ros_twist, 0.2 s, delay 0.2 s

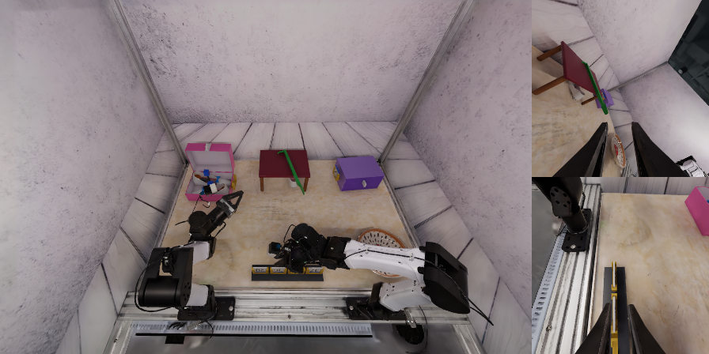R 136 45 117, 5 73 -68, 100 -4 4, 22. L 343 187 239, 71 -68 16, -38 -18 91, 29. Camera -139 71 902, 65 2 -76, 0 -100 -2

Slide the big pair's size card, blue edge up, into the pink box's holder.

right_twist: {linear: {x: -0.005, y: -0.006, z: -0.022}, angular: {x: -0.05, y: 0.03, z: 0.01}}
right_gripper: {position: 0.022}
left_twist: {linear: {x: 0.004, y: 0.014, z: 0.004}, angular: {x: -0.01, y: -0.01, z: 0.03}}
left_gripper: {position: 0.030}
